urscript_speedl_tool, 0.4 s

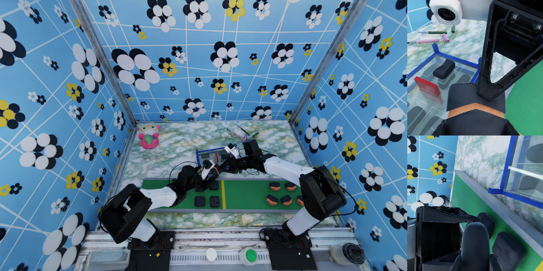R 83 753 400, -89 45 -1, 44 87 23, 23. L 40 770 387, 77 34 54, 58 -3 -81, 52. Camera 893, -1 77 63, 100 1 0

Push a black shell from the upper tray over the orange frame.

speedl(in_tool([0.001, 0.002, 0.000, 0.00, 0.01, 0.01]), a=5) # right
rq_move(224) # right
speedl(in_tool([-0.002, -0.004, 0.000, 0.00, 0.00, 0.00]), a=5) # left
rq_move(150) # left
